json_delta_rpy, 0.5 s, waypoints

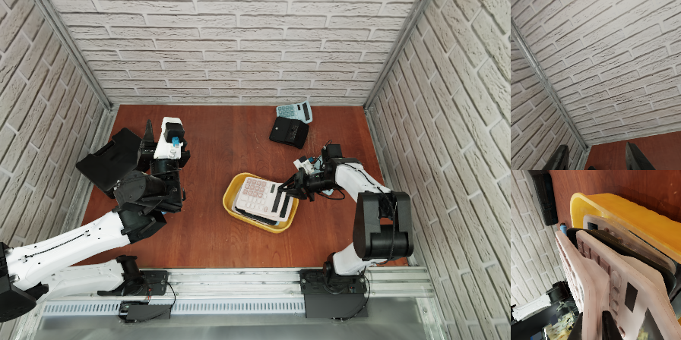R 261 -154 128, 4 86 -50, -21 -49 -85, 14. L 277 155 423, 97 20 15, 24 -87 -44, 45. Camera -122 -48 911, 50 -2 -86, -1 -100 2

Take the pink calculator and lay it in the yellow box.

{"right": {"position": {"x": 1.8, "y": -7.4, "z": 1.8}, "rotation": {"roll": -0.9, "pitch": -0.6, "yaw": -0.7}, "grip": 0.34}, "left": {"position": {"x": 0.1, "y": -0.4, "z": 0.2}, "rotation": {"roll": 0.2, "pitch": 0.0, "yaw": -0.1}, "grip": 0.47}}
